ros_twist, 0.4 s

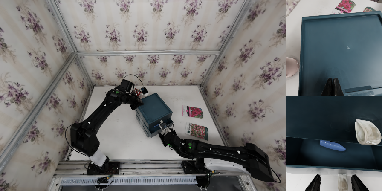R 192 -81 124, 75 36 -56, 50 -86 13, 43. L 337 55 249, 25 -65 -72, -93 -37 1, 0. Camera -133 49 889, 65 0 -76, -1 -100 0

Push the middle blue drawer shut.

right_twist: {linear: {x: 0.042, y: 0.019, z: -0.005}, angular: {x: 0.07, y: -0.16, z: 0.02}}
right_gripper: {position: 0.045}
left_twist: {linear: {x: 0.000, y: 0.000, z: 0.000}, angular: {x: 0.00, y: 0.00, z: 0.00}}
left_gripper: {position: 0.000}
